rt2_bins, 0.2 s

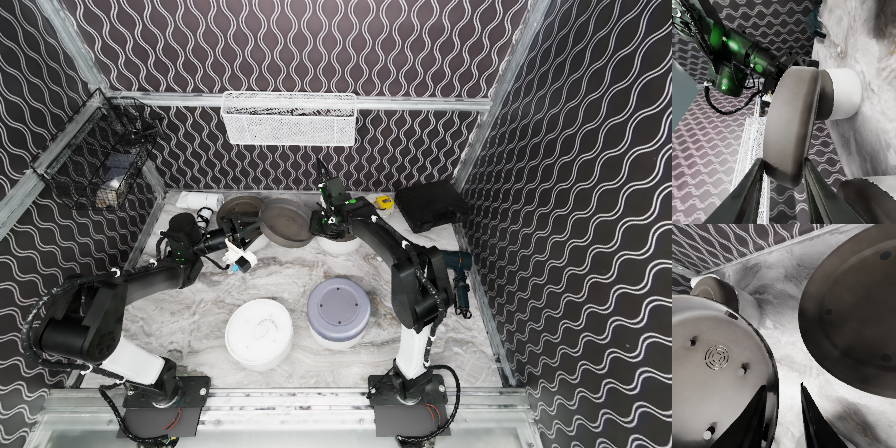R 403 -65 160, 39 41 -83, 10 -91 -40, 34. L 363 92 227, 44 -89 -5, 4 7 -100, 39. Camera -153 -94 885, 62 -3 -78, -1 -100 3

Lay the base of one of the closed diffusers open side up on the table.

0 128 128 127 128 128 128 175 128 128 128 128 129 128 187
